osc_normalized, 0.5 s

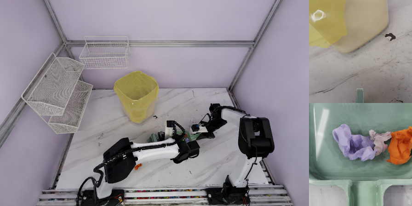R 304 -205 46, -11 55 -83, 98 20 1, 24. L 261 20 163, 82 34 -46, 21 -92 -32, 8. Camera -128 71 893, 63 -2 -77, -2 -100 1

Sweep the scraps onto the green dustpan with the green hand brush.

[-0.001, 0.002, 0.000, 0.000, 0.000, 0.000, 1.00, 0.059, -0.287, 0.040, -0.187, -0.042, -0.019, 1.00]
